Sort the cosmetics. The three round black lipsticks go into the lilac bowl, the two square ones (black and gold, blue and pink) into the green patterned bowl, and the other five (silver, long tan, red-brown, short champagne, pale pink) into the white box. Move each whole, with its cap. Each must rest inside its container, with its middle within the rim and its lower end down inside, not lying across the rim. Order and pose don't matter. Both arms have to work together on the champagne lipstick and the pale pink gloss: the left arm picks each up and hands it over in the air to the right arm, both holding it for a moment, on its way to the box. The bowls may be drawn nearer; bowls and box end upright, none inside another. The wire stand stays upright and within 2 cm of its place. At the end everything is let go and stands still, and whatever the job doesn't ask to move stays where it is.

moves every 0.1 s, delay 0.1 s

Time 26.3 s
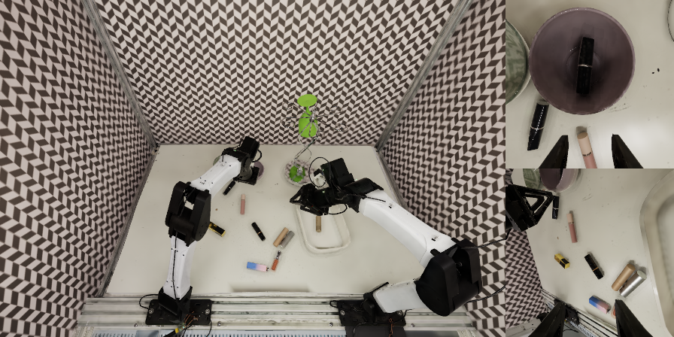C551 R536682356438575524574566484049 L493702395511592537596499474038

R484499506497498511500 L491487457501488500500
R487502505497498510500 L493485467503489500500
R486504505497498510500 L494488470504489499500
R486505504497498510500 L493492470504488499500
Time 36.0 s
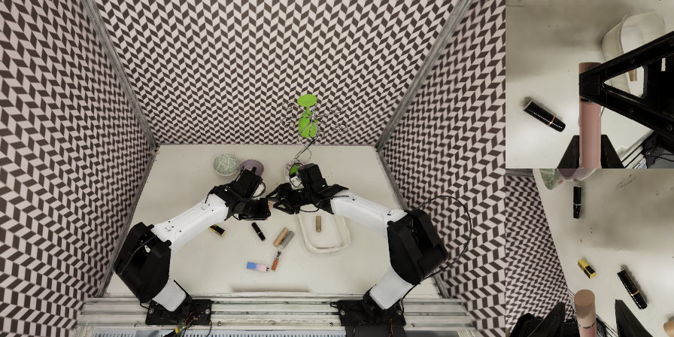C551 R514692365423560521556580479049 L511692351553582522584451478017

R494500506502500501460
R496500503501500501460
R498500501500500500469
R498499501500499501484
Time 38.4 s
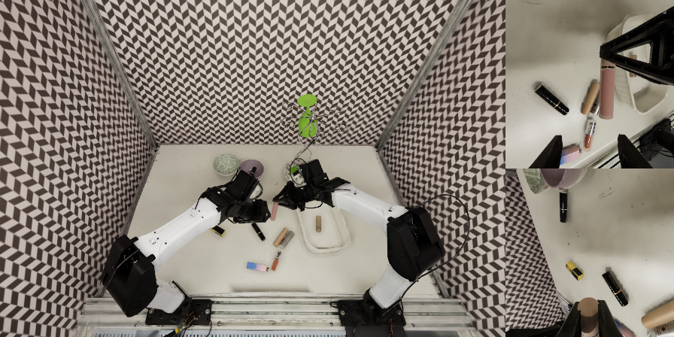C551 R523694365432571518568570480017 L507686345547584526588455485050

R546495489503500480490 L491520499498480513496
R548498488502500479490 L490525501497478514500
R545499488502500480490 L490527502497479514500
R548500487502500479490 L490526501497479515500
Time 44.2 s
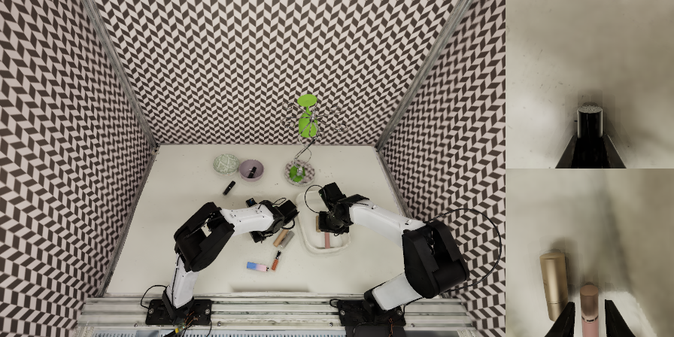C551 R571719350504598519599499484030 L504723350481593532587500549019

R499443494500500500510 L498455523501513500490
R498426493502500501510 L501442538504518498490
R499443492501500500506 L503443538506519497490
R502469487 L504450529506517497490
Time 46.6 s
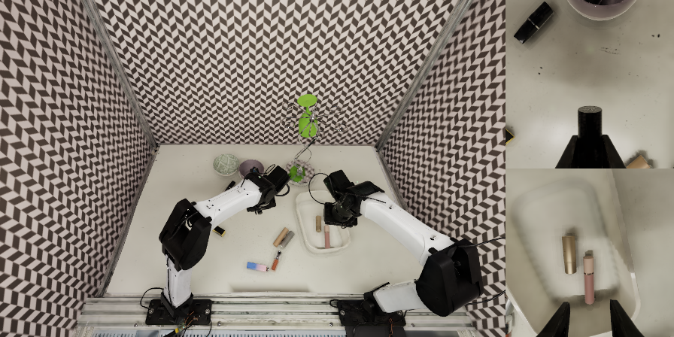C551 R571699348504598519599499484040 L503700367492592540598499521019

L499504499
L499503500
L499503500
L499503500
L500503499
L500503499
L500503499
L500503499
L500503499
L500503499
L500503499
L500503499
L500503499
L497496513501504501490
L495490526501509501490
L495488529502509500490
L496480536503511499490
L498477537503514499490
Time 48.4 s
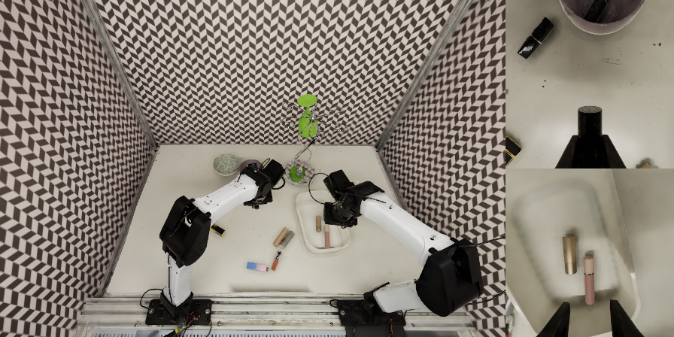C551 R571699348504598519599499484040 L499698374494592540599501515019

L500475540504516499490
L497476542503517500490
L496478540503518501490
L497479540502518501490
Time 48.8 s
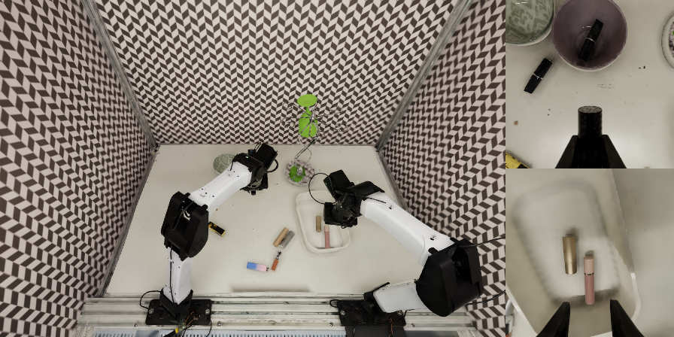C551 R571699348504598519599499484040 L498691387500590543600499502019

L496483540502518501490
L496486541502519500490
L496489540502518500490
L497499540502518500490
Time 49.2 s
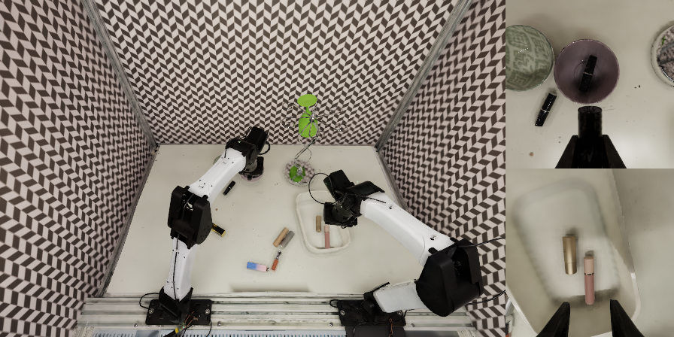C551 R571699348504598519599499484040 L495687401506590544599499487019

L498508539503519500490
L500515536502519500490
R495500497 L502523531503517500490
R491500494 L505527529504515499490
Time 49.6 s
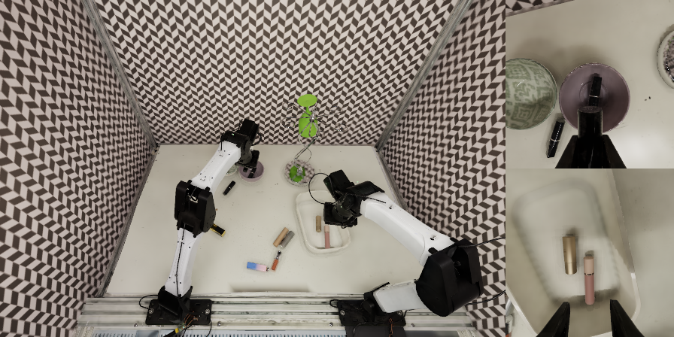C551 R571699348504598519599499484040 L492693412511590542596501473019

R488500492501501500500 L506528525505513498490
R483499488501503500500 L508533524505510497490
R481499484502505500500 L508538522505506497490
R477499481502507499500 L507533519505503497490
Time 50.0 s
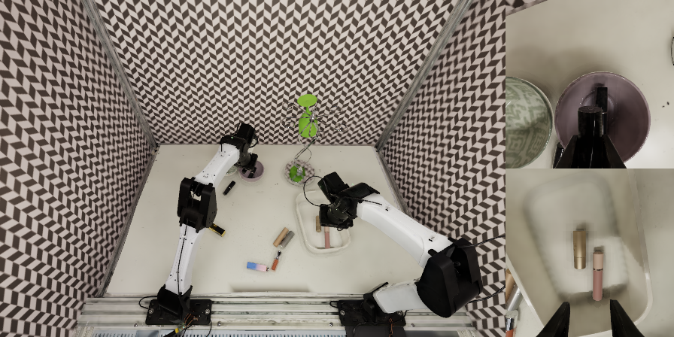C551 R565699346503598520599500487040 L492704416515591540593501464019

R477499478503508498500 L508525517506502497490
R477500476502509498500 L507513516506502497490
R479500476503510498500 L506504513505501497490
R480500477503511497500 L505499511504501497490
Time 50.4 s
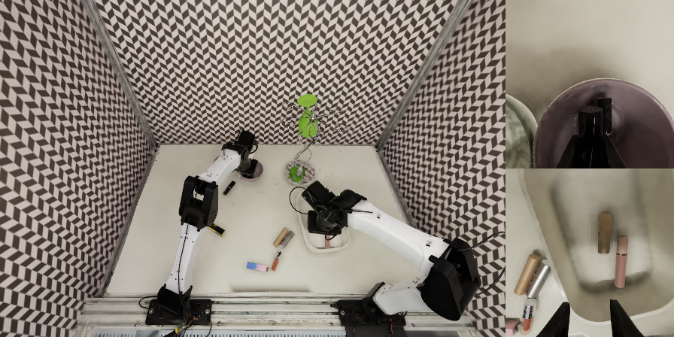C551 R553698339502597523599501486040 L493712417516590541593501462019

R480500478503511497500 L504497510504501497490
R480501480503511497505 L504497510504501497514
R479503481503511496505 L504497510504501498513
R480505481503511496500 L503498508504500498511
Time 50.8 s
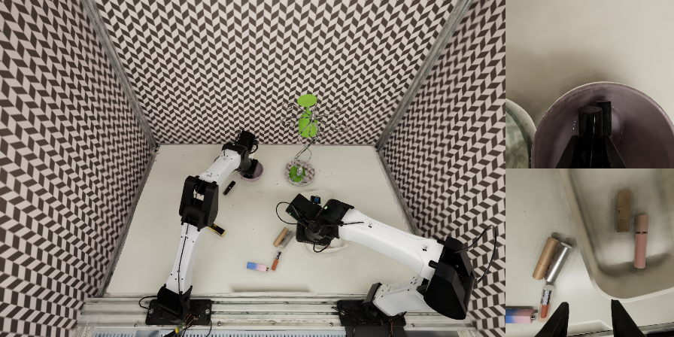C551 R544697332503596526598502482045 L494711418517589542592500462030

R479505481503511496500 L502498506
R480505481503511496500 L498484499
R480505482504510496500 L494472491
R490505488503509495500 L494472490
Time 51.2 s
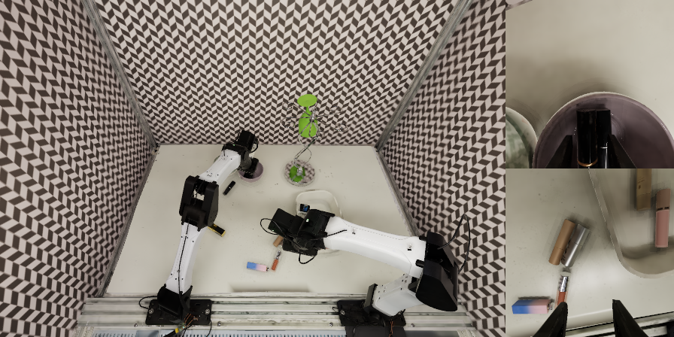C551 R533698325504596528598502478045 L494711420518588544592500462031

R494506491503509495500 L487464481498502501506
R495507492503508495500 L481455474498503501506
R492507490503507495500 L476450468498504501500
R489510488503506495500 L470457463498504502505
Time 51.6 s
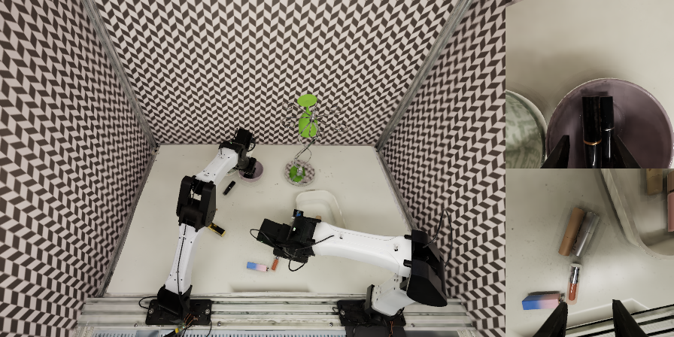C551 R528699322506595529597502474045 L490705415518590541592500460036

R489511489503506495500 L468469460497505502505
R491512490504507495500 L468482459496506502500
R492515492504507495500 L469496462495506502500
R493517494504506495500 L472503466496506502500
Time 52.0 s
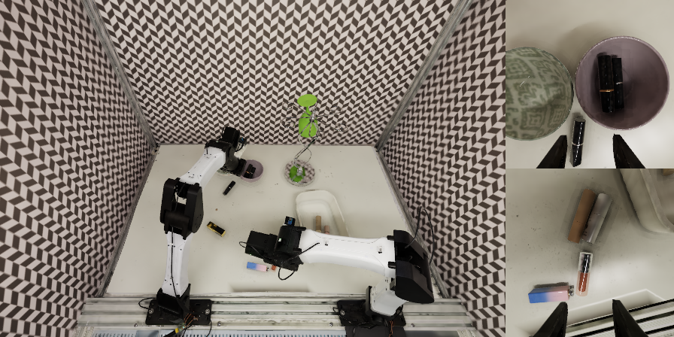C551 R522702317508595530596501472045 L479701405517592536590500457041

R495518496504506495500 L477505471498506501500
R497514499504505496500 L485499480500505501500
R499513501504505497500 L493497490502505500500
R501512503504504498500 L498497496503504499500
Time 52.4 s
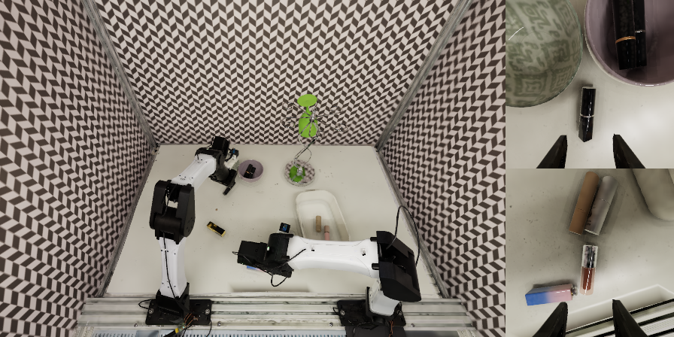C551 R519706316510595531595500469045 L472708398516594530589499454041

R503512504504503497500 L499500496503504499500
R504513503504503496500 L498501495502503500500
R507514502503503495500 L499499496
R508514501503502495500 L499497497
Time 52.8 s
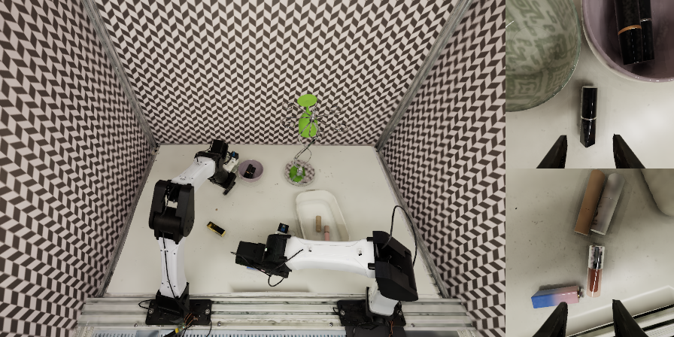C551 R517708316509594532594502467045 L471711398517594530587499451041

R509513501503502495500 L499499497501501500500
R510514501502502494500 L498500496
R511514501502502494500 L498502496499501500500
R511514501502502494500 L498503494
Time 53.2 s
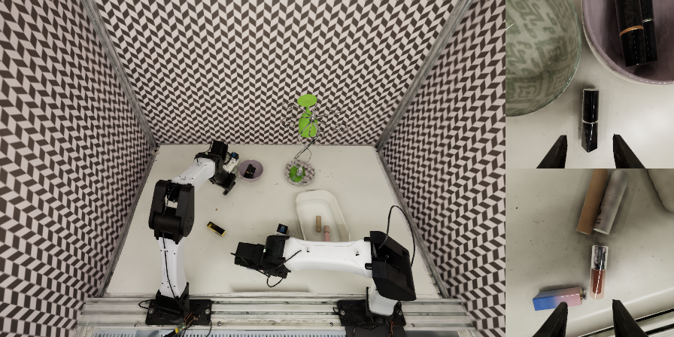C551 R516709317508594533594503467045 L471712398518593531587500451041

R512512501502502494500 L499502494
R512511501502502494500 L500502493
R513511501502502493500 L500502493
R513511501502502493500 L500502493
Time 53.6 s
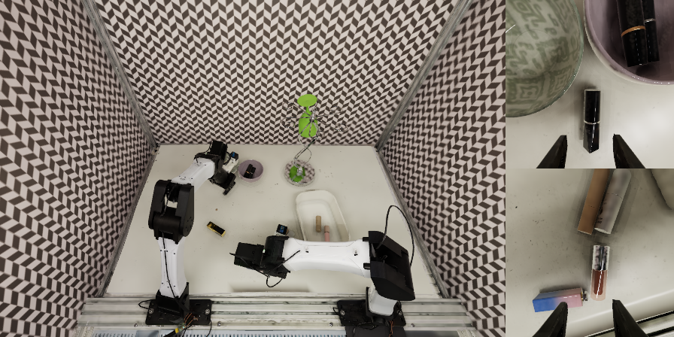C551 R516710317508594533594503467045 L471712399518593531587500450041

R511509500502501494500 L500502493
R508504500501501496500 L500502493
R505500500 L500500495
R503499500 L500499496
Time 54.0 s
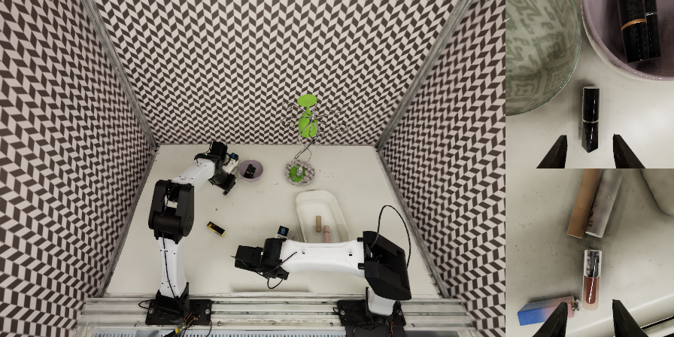C551 R519712317513593534594500465045 L471713397518594530587500450041

R502499499 L500498498
L500498498
L500497498
L500497499
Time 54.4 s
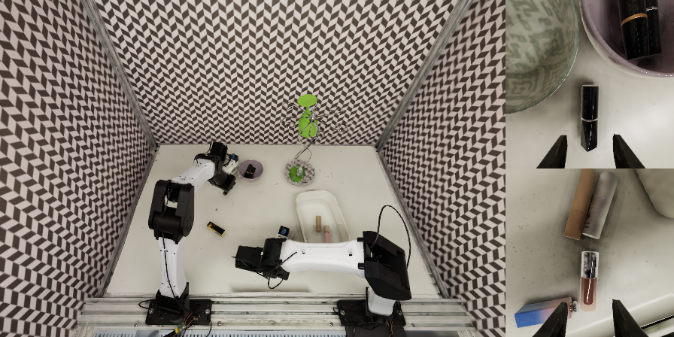C551 R519712317514593534594499465045 L471713397518594529587499450041

L500497500
L500497500
L500497500
L500496501
L500497501
L501496501
L501496501
L500496501
L500497501
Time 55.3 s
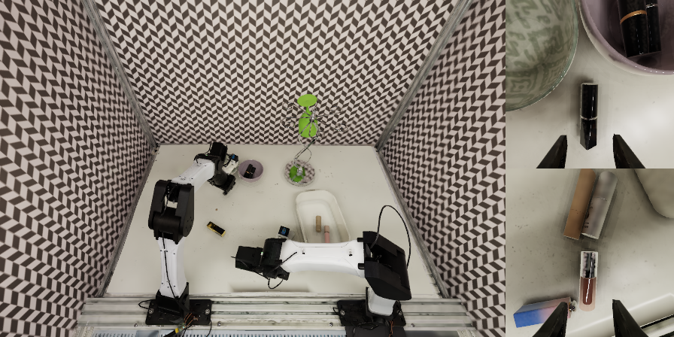C551 R519712317514593534594498465045 L471713397518594529587499450041

hold
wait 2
R500514505500504500500 L503514506500502500500
R502528510500509500500 L506528511501503500500
R502528510500509500500 L506528511501503500500
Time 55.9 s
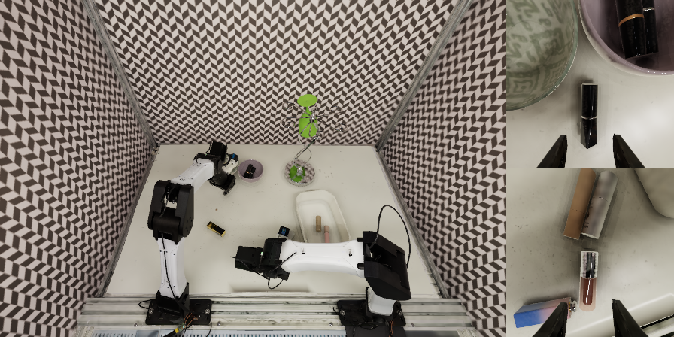C551 R519714317515593534593499464045 L471712397518594530586500449041

R503529510500507500500 L507536512
R502525510500504502500 L507539510
R500518508500503503500 L506533507
R501513506 L504526505
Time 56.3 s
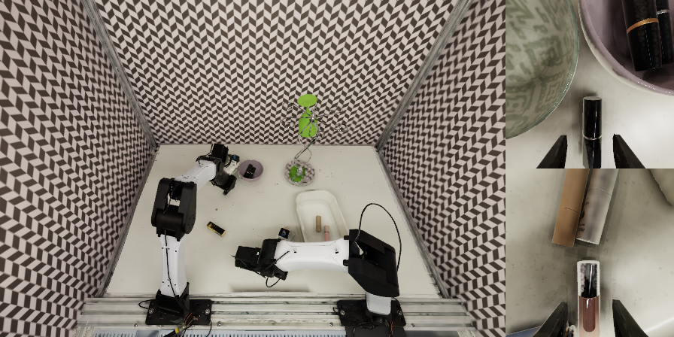C551 R520721319517593533591498459045 L472719400519593531586500448041

R499508503 L503518503
R500506502 L503516503
R502506501 L503516501
R502506501 L502517501
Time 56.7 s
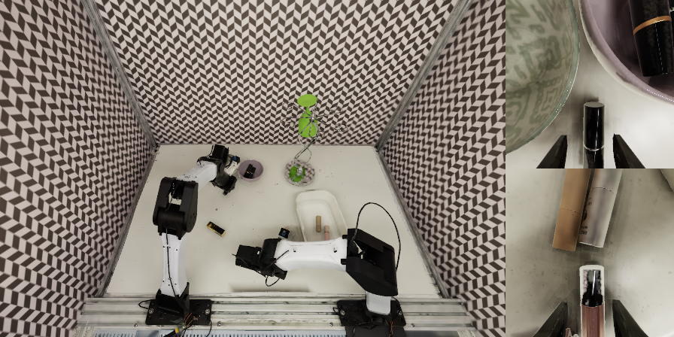C551 R519722320516593534591500458045 L472719401519593532586500448041

R503505501500500499460 L502516500498501500460
R502504501500500499460 L502512499498501500460
R501502500500500499476 L502505499499501500481
R501502500500500500480 L501502498499501500482
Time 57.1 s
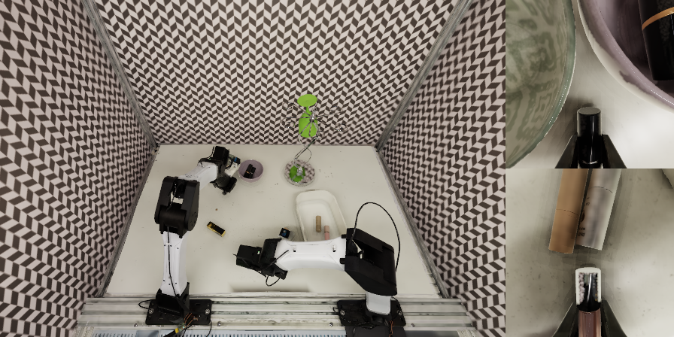C551 R520722320516593534591499458021 L472722401519593531586500448019

R501502500500500500480 L501502498499501500482
R501502500500500500480 L501502498
R505486504500503500490 L502488498499499500490
R508470508500506500490 L502475497
R518456519500513500490 L505457498502496499490
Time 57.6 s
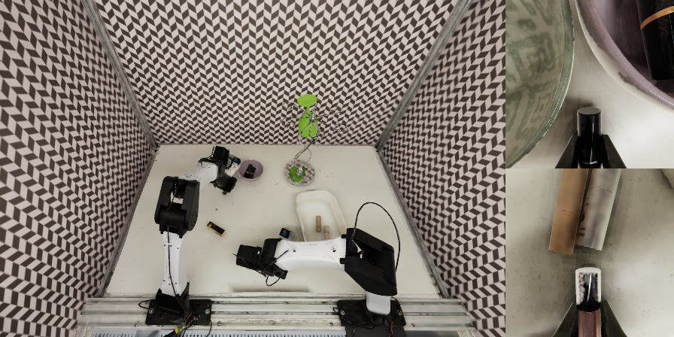C551 R521722321518593533590498457021 L473722400519594529585499448019

R523443528500519501490 L506440501506493497490
R528436532501523502490 L511428505509490496490
R533435531501524501490 L515420511511488496490
R526452517500516500490 L516438514510489496490
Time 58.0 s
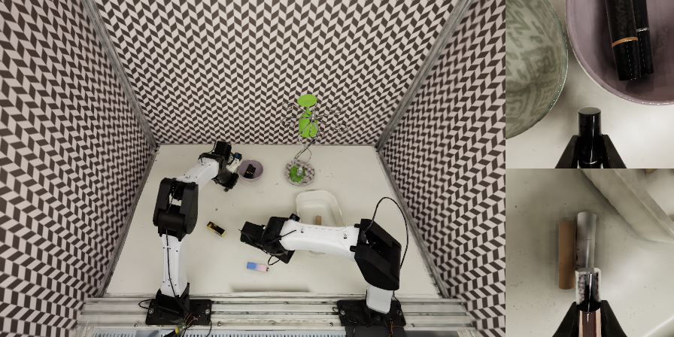C551 R527708333524593529578499438021 L477708402520592534587499451019

R518468503500509499490 L512462511507490497490
R510481495500503499490 L506482505503491499490
R503483493 L503488505502492499490
R501484495 L503488508503493499490
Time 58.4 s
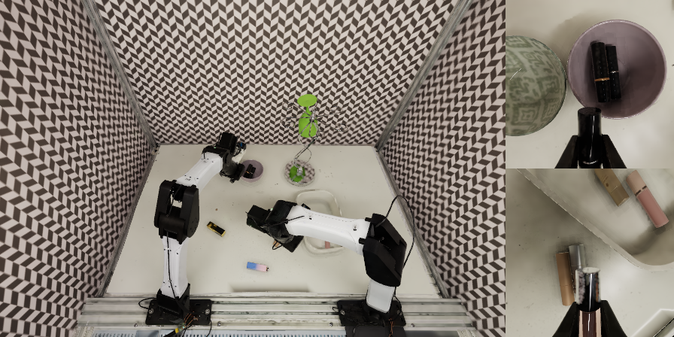C551 R532704335528592525573496432021 L482702404521590539590499456019

R500484496 L504490510503494499490
R499485498501500503490 L505493510503494500490
R498488500501500503490 L506495511503494500490
R499494500 L504496509503495500490
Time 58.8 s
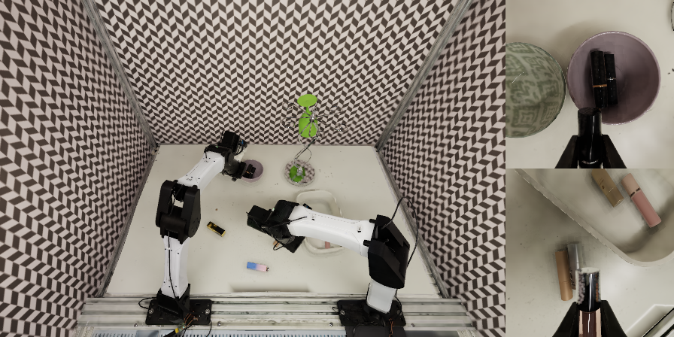C551 R532701334527593526573499432021 L484701405520589541591499458019

L501494508503495500490
L499492508504496500490
L498492509504496500490
L498492508503496500490
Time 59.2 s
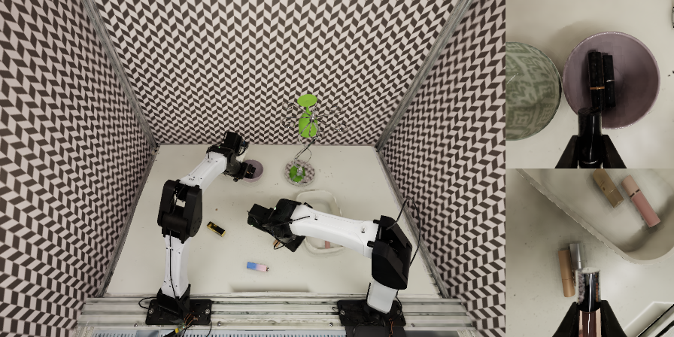C551 R532700334526593526573499432021 L484702405520589541591499459019

L498492507503496500490
L499493507503497500490
L499495505
L500497503
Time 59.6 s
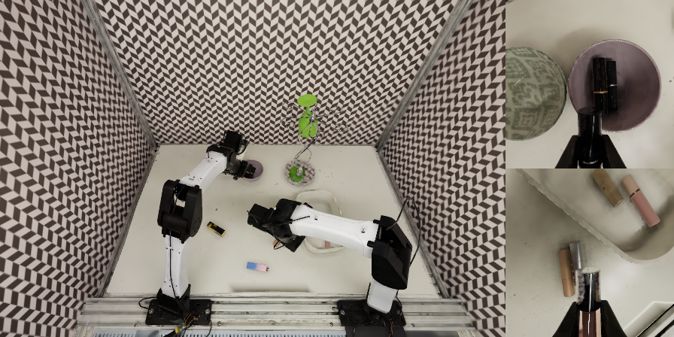C551 R532700334526593526573499432021 L484700407518588543592500461019

L500498501
hold
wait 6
R509496511500501500490 L509489504
R517492521500503499490 L517477508
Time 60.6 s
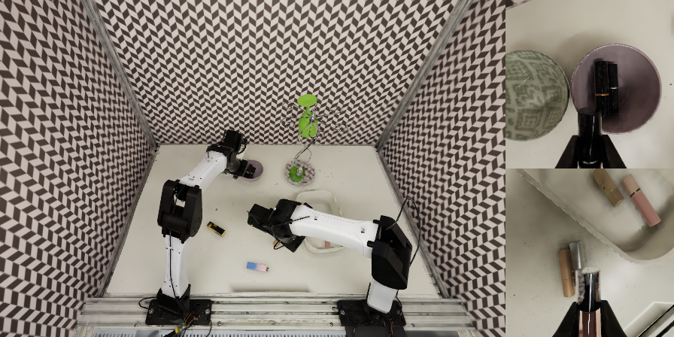C551 R532700334526593526573499432021 L484699408518588544592500462019

R518491522 L518475508
R521486527501502500490 L522480506
R522480528501500500490 L522491503494499501490
R522476530502500501490 L523497505493499502490
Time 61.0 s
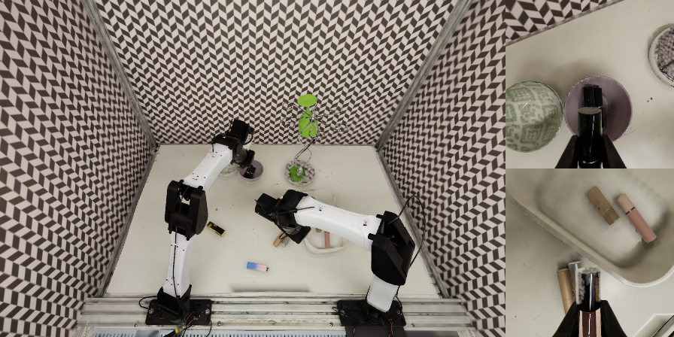C551 R539700341529593523569497428021 L494687414521584549592500460019

R524475534502501501490 L518519501492499502490
R526476534 L511537497492498503490
R526479532501500499490 L505549496492498503490
R527485533501500499490 L502551500494498503490
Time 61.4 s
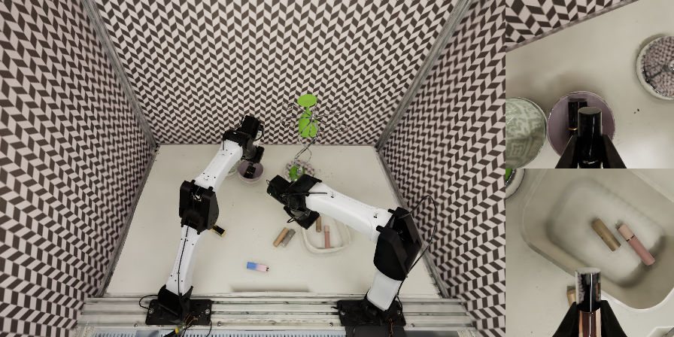C551 R547695352528593523565499424021 L500692415521586546592499460019

R527490534501500499490 L501547504497498502490
R525495533500500498490 L501539505
R521508533501500498490 L502530506
R517521533501500499490 L502523506
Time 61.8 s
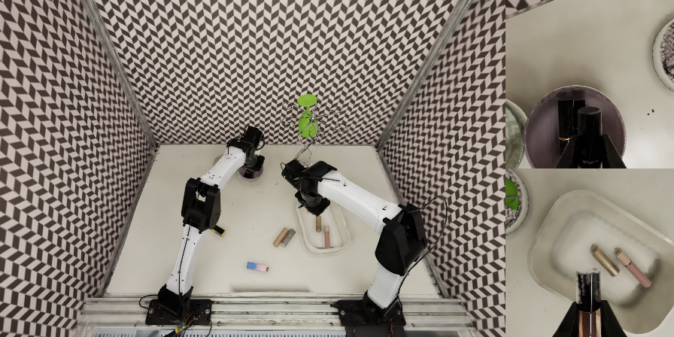C551 R557692361529593522562499422021 L501704416519588543592499461019

R515529530 L501520505
R512538525500500498490 L500517502
R507543521500501499490 L499514500
R504543518 L498512499
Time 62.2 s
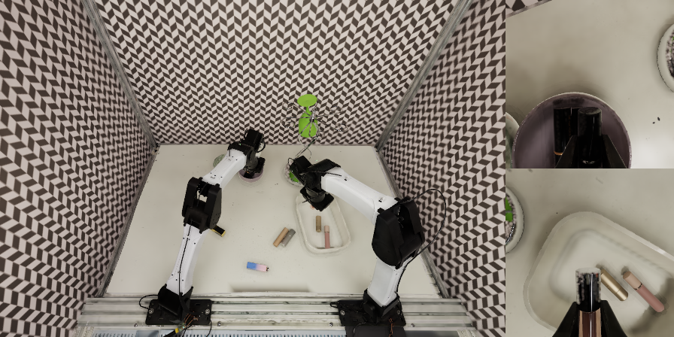C551 R562702367530593520560498420021 L501707417520587545592499461019

R502544515502501500490 L498511499
R500543514 L498512498
R499537513 L498512497497499501514
R498532512 L498511497497500501513
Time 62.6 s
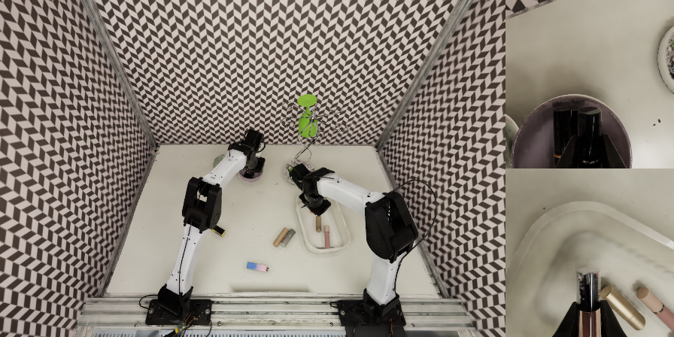C551 R563715369531593519559497419021 L501707417520587545592500461020

R498520511 L498508498498500501511
R499512509 L498505498
R499507507 L495489491499499500500
R501506505 L491475485499498500500
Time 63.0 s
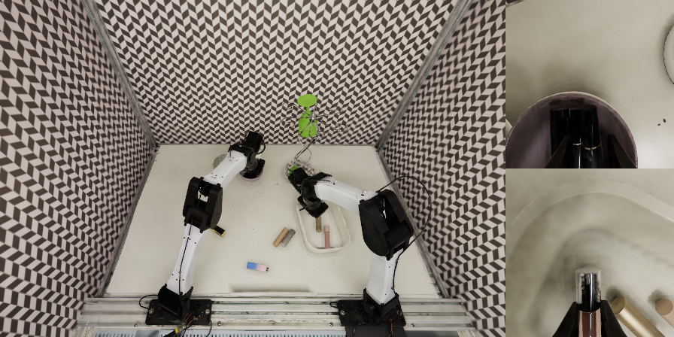C551 R562718370529593521559500419021 L501710416519588543592499461031

R502506504 L492470486
R502506503499500498514 L488455480500491498500
R502506502499500498514 L484447474500484497500
R501503502499500498512 L485454475499484497500
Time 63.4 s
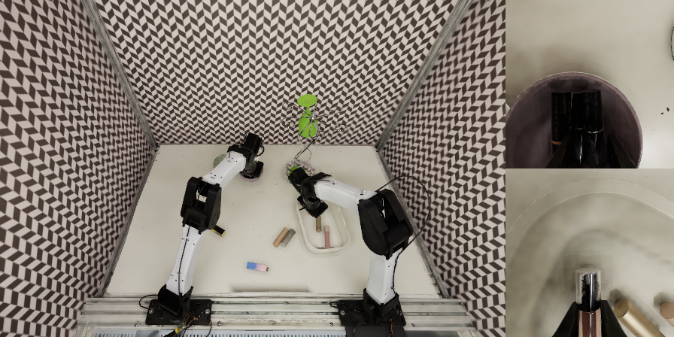C551 R562720370530593520559499419033 L498708411515590540595499468031

R500499503 L483460471498482497505
R500497503 L480467466496479497505
R500497503 L481475468496482498500
R500484500 L480474467497480497500
